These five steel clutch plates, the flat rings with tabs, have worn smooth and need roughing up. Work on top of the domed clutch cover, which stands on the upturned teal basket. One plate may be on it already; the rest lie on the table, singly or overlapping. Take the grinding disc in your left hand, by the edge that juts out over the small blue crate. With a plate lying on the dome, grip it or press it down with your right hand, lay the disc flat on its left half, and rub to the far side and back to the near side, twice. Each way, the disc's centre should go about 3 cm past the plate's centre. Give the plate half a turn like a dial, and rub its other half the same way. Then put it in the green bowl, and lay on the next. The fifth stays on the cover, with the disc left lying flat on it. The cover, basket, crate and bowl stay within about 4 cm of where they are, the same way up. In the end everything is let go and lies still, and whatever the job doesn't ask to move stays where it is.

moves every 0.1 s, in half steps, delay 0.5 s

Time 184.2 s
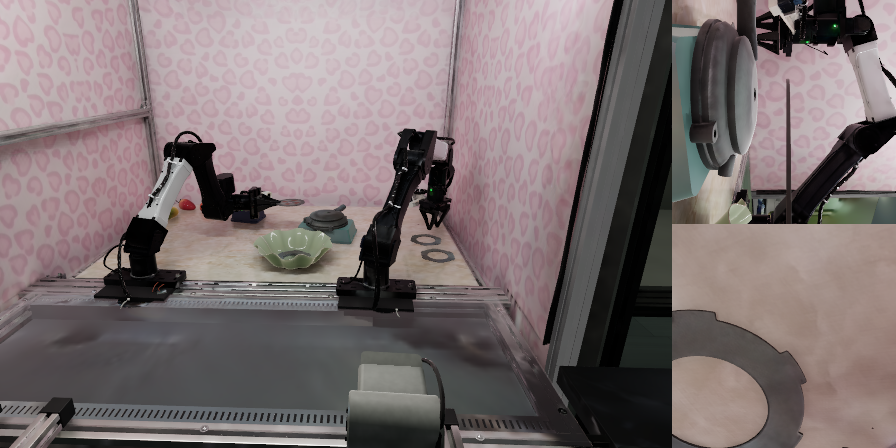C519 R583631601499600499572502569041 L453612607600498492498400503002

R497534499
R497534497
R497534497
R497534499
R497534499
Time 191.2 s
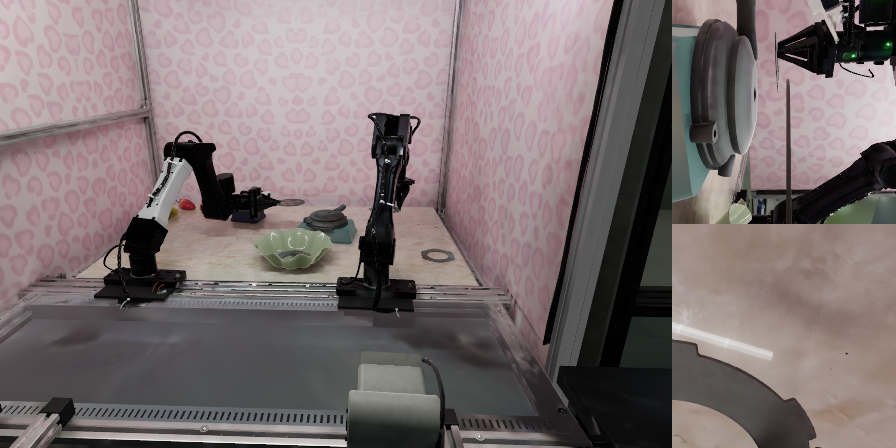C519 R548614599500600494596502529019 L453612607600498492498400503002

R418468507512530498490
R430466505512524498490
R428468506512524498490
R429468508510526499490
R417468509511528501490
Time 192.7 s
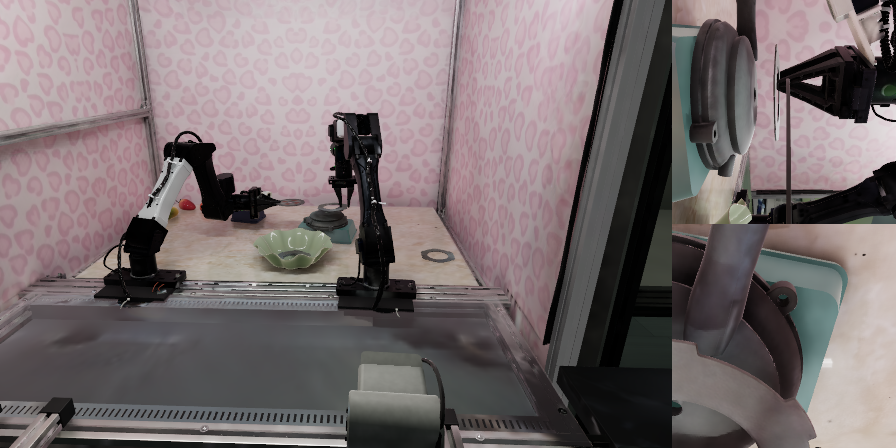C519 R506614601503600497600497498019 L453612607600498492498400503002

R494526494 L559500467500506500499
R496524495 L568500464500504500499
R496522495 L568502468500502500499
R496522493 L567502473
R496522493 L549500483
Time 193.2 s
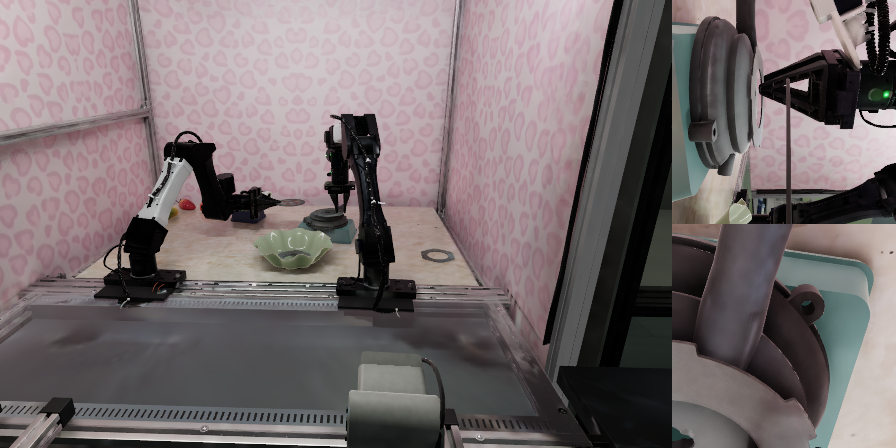C519 R504618601503600498600497494019 L454612606600498491498400503002

R496522493 L541512491
R496522493 L532522501499492498499
R496522493 L528528502499492498499
R496522493 L526536504499492498499
R496522495 L521534502497494499499
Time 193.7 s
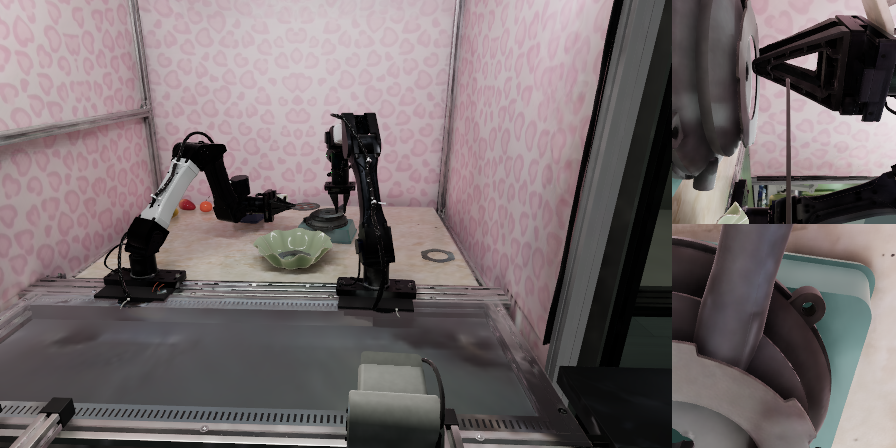C519 R504618601502600500600498494019 L468612597599498484499400503002

R496522493 L516534503
R496522493 L508530506499496503499
R496522493 L507532508
R496522493 L506534506
R496522495 L506540506497498505499
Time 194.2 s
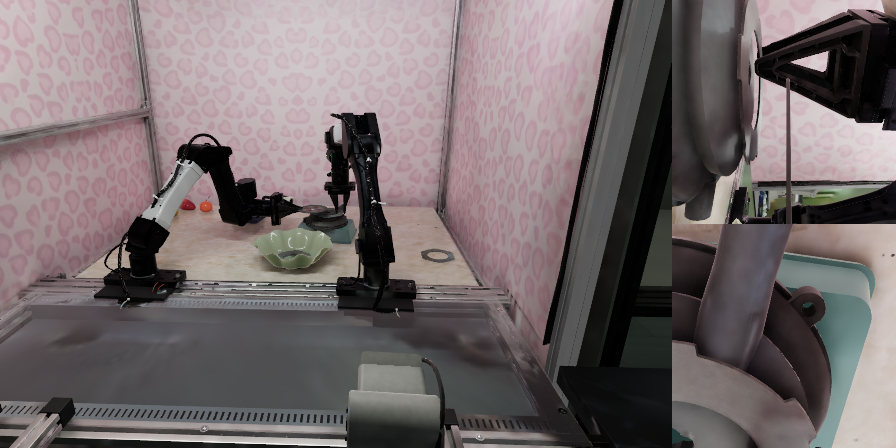C519 R504618601502600500600498494019 L474614595599498485498400502002

R496522493 L506542506497498505499
R496522493 L506536505497498505499
R496522493 L506532505
R496522493 L504528505
R496522493 L505526503
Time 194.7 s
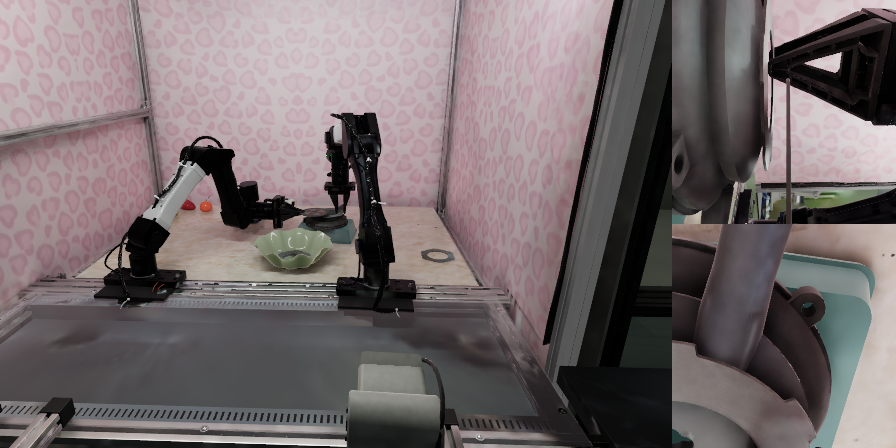C519 R504618601502600500600498493019 L475616595599498485498400502002

R496522495 L505526503
R496522495 L505526503
R496522493 L503524503495498504499
R496522493 L503524501493498504499
R496522493 L500522500493498504499
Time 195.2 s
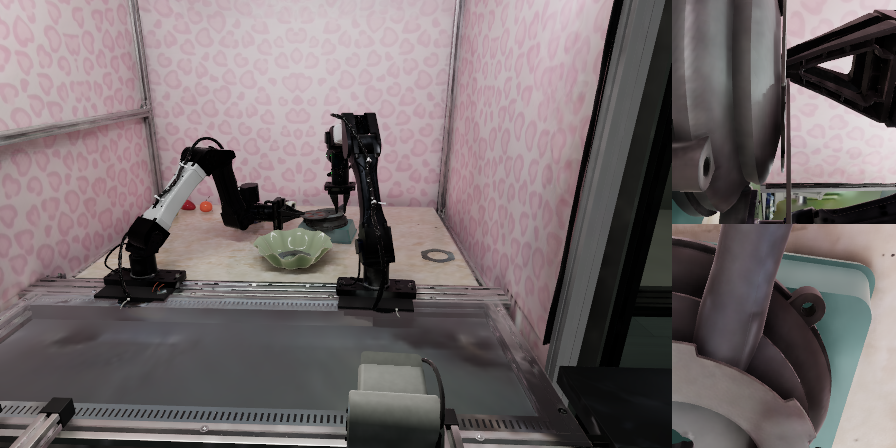C519 R504618601502600500600498493019 L475618595599499485499400501002

R496522493 L500522500493498504499
R496522493 L500522500493498504499
R496522493 L500522500491498505499
R496522493 L500520500491498505499
R496522493 L500520500491498505499
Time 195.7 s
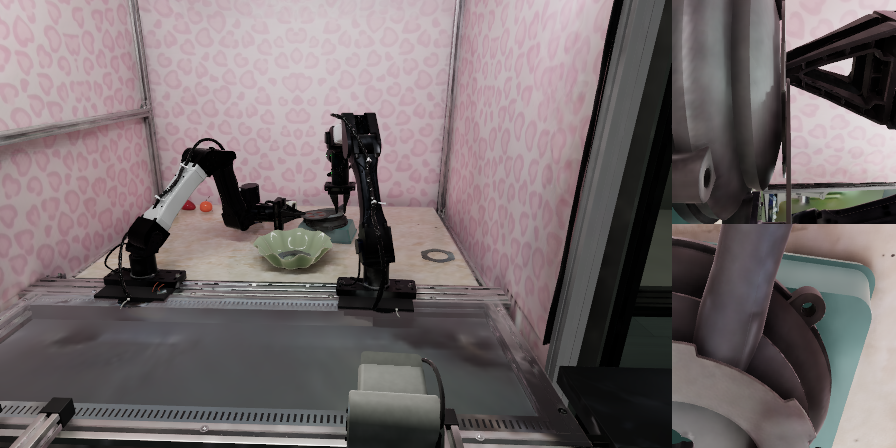C519 R504618601502600500600498493019 L475618595599499485499400500002

R496522493 L500520500491498505499
R496522493 L500508519496486501499
R496522493 L499494538503476495499
R496522493 L500496559499460496499
R497522490497504497490 L499498576495450497499
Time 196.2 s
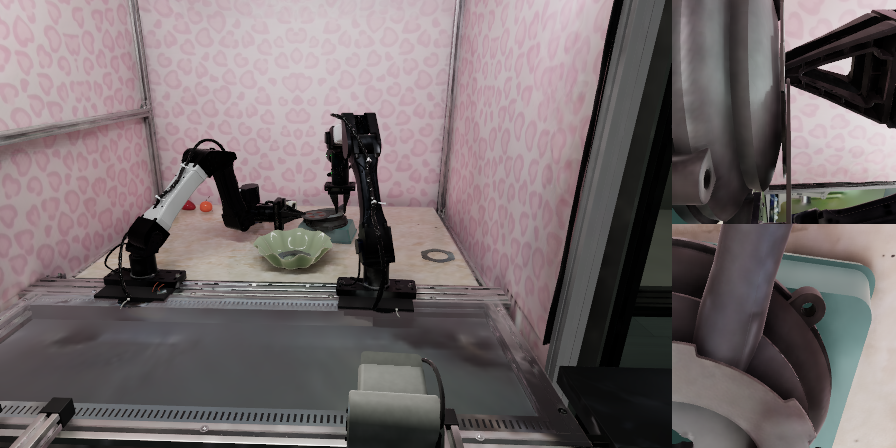C519 R504618601502600500600498493019 L475619595599498485498400499002

R497522490495504497490 L500500586493444498499
R497522490495504497490 L498500587493442498499
R496522489495504497490 L497500572493450498499
R496522489495502497490 L497500558495460497499
R496520489495502497490 L495500539493472498499
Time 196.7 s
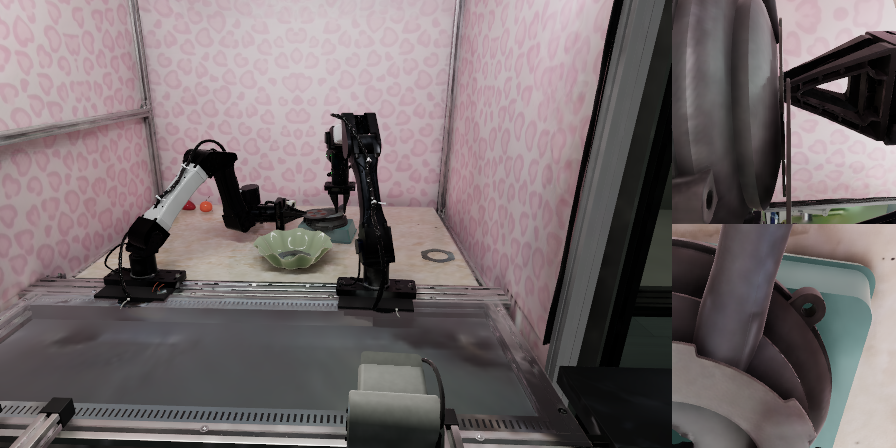C519 R503618602502600501600498493019 L476618599600497494497400498002

R496522489495502497490 L494498529491480499499
R496522489495502497490 L493500498492504500499
R496520489495502497490 L493502471492524500499
R496520489495502497490 L493504444494542502499
R496522489495502497490 L496506420495556504499
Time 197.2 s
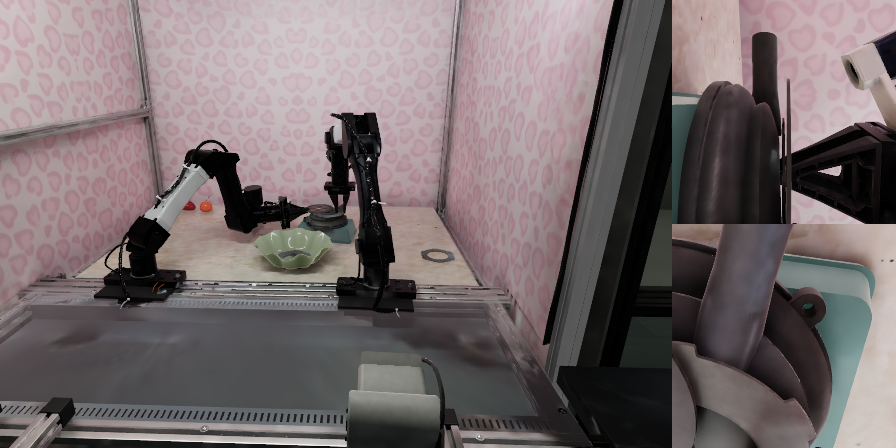C519 R503618602502600502600498492019 L478618609598496521496400499002

R496522489495502497490 L493504406499564504499
R496520489495502497490 L490504396501568504499
R496520489495502497490 L487502399501564504499
R496520489495502497490 L485500406503560503499
R496522489495502497490 L485498425503546501499
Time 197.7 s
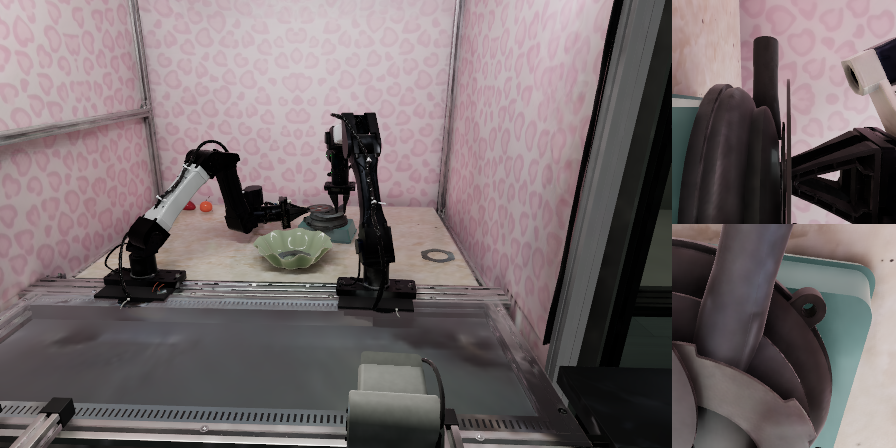C519 R503618602502600502600498492019 L478618608598496518495400501002

R496520489495502497490 L485496444504536501499
R496522489495502497490 L487494460506526500499
R496522489495502497490 L487492466510520499499
R496520489495502497490 L489494497506502498499
R496522489495502497490 L489496526502486499499
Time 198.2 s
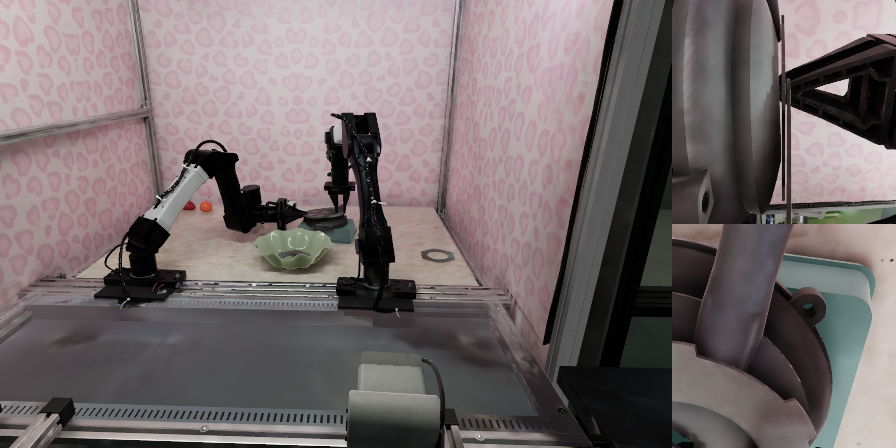C519 R503618602502600502600498492019 L477619596599497490497400499002

R496520489495502497490 L490496549499472498499
R496522489495502497490 L492496568496460499499
R496522489495502497490 L494496581493450498499
R496522489493502498490 L495498590491444499499
R496520489493502498490 L496498587491444499499
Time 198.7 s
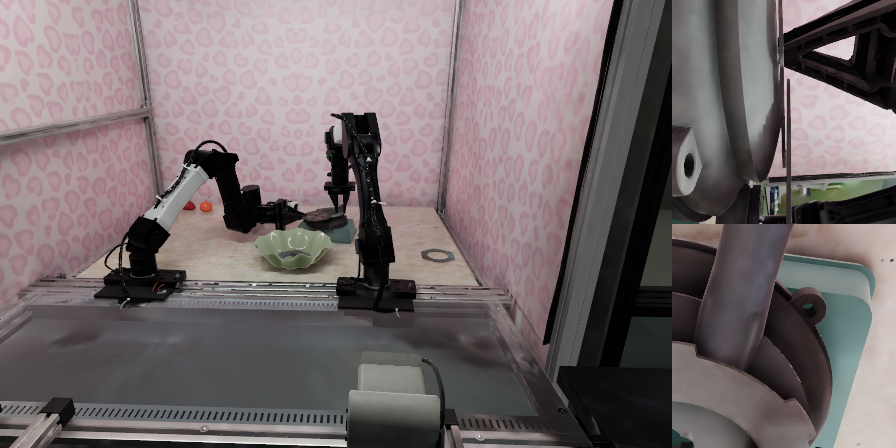C519 R503618602502600502600498492019 L476619593598497482496400497002

R496522487493502498490 L496498581494444500499
R496520487493502498490 L494498563494456500499
R498522486493502498490 L494500548494466500499
R496520487493500498490 L492500534491476499499
R496520487493500498490 L493498525489484499499
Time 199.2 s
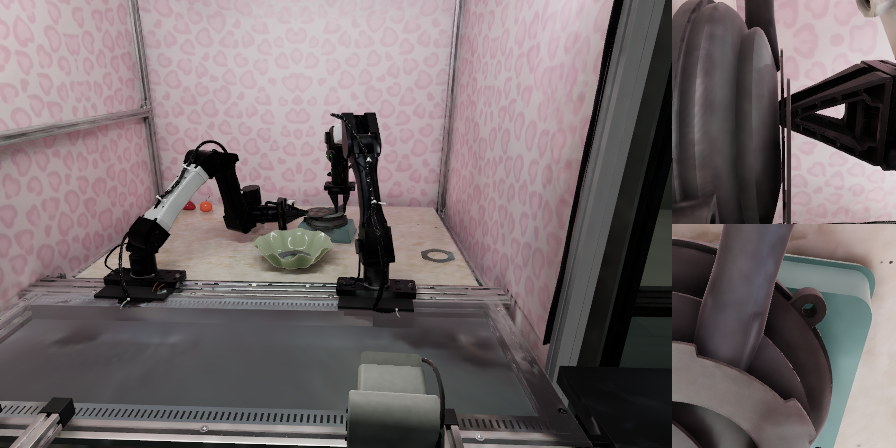C519 R503618602502600502600498492019 L477618602600496503496400498002

R496522487493500498490 L494500495490506501499
R496520487493500498490 L494504468490526503499
R496520487493500498490 L493504444493542504499
R496520487493500498490 L491506423493556504499
R498520486493500498490 L490504407497564505499
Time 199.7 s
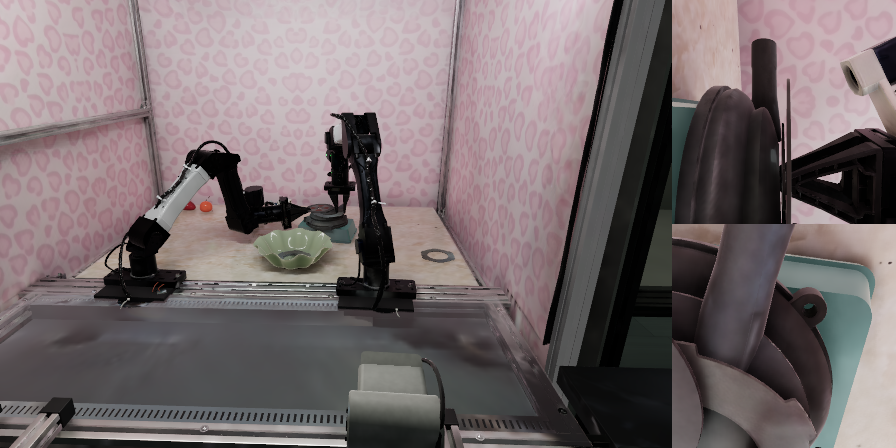C519 R504618602502600502600498492019 L479618610597495524495400499002

R496520487493500498490 L491504398497566505499
R496520487493500498490 L490504415497554505499
R496520487493500498490 L488500420499550504499
R496520487493500498490 L487500424501546502499
R496520487493502498490 L486498435501540502499
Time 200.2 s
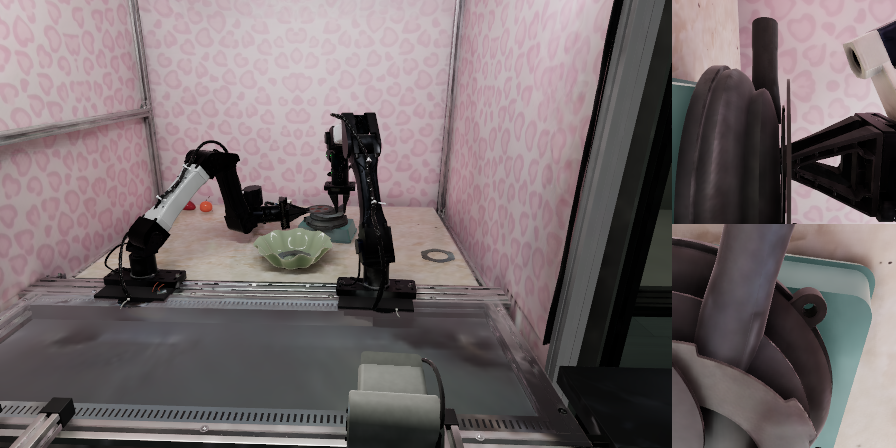C519 R504618602502600502600498492019 L478618606599496513496400500002

R496520487493500498490 L486496448501532502499
R496520487493500498490 L487494458503524501499
R496520487493500498490 L489492466506520500499
R496520487493500498490 L489492466510518499499
R496520487493502498490 L493476479500512500499
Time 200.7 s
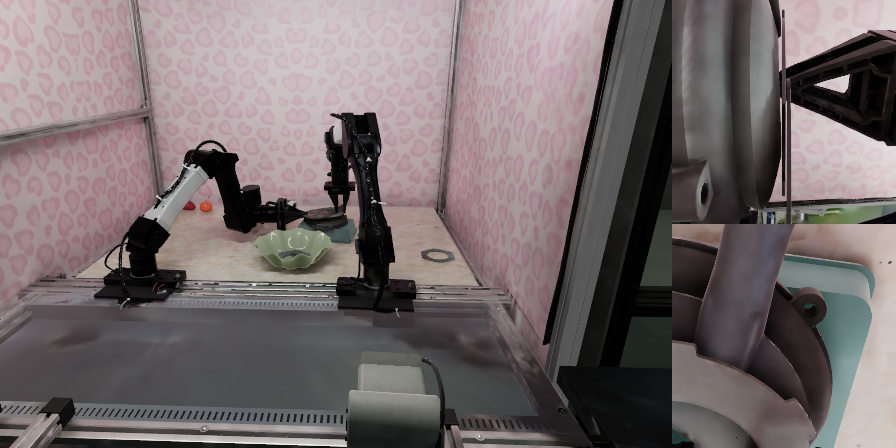C519 R504618602502600502600498492019 L477619596599497490496400499002

R496520487493500498490 L496458493492502502499
R496520487493500498490 L496460493490502503499
R496520487493500498490 L496460493492502502499
R496520487493502498490 L496462493
R496520487493502498490 L498464492
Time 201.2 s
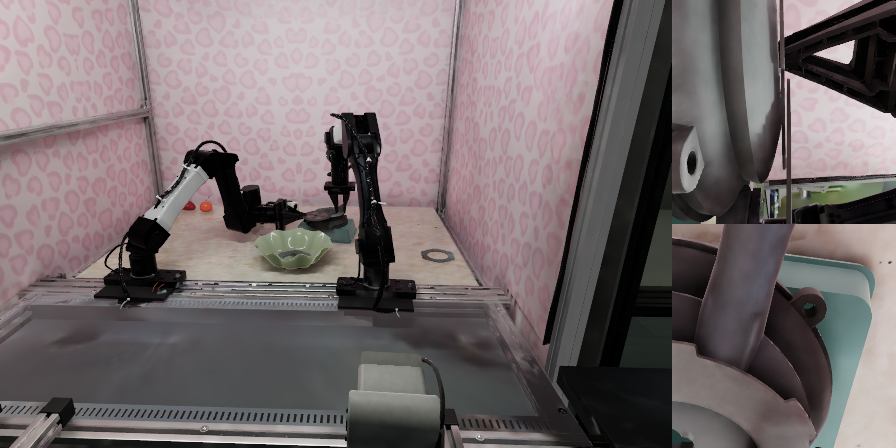C519 R504618602502600502600498492019 L476619594599497483496400497002

R496520487493500498490 L498464492
R496520487493500498490 L496464493
R496520487493500498490 L496464493
R496520487493500498490 L498468494505504496499
R496520487493500498490 L499470498508504493499
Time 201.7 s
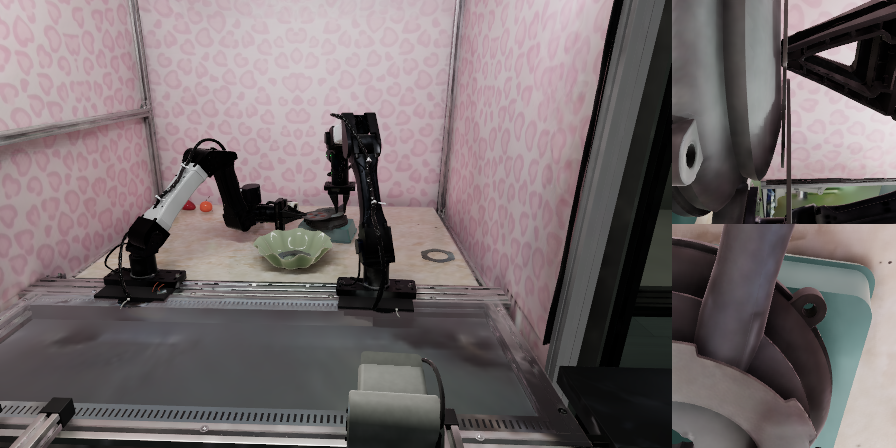C519 R504618602502600502600498492019 L476618593599498483498400501002

R496520487493500498490 L499476498509504495499
R496520487493500498490 L499484498509502495499
R496520487493500498490 L500486500509502495499
R496520487493500498490 L501488502507500496499
R498520486493502498490 L501492502505500496499
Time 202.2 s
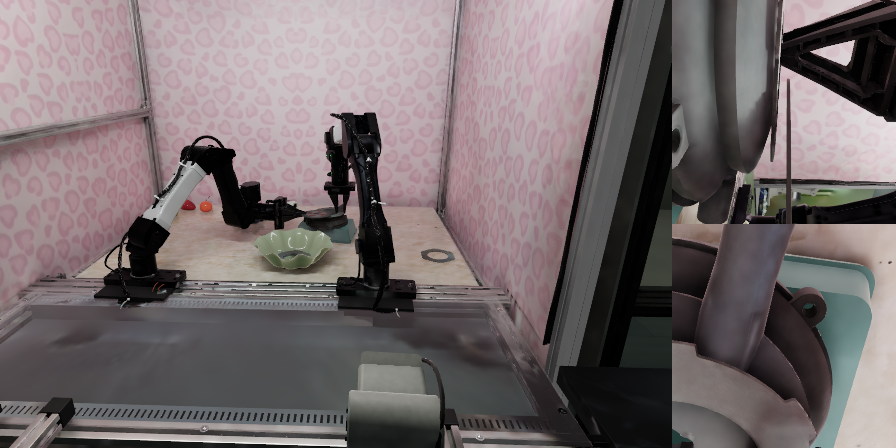C519 R504618602502600502600498492019 L476616593599499483500400505002

R496520487493500498490 L501494504
R496520487493500498490 L501496504
R496520487493500498490 L501498504
R496520487493500498490
R496520487493500498490
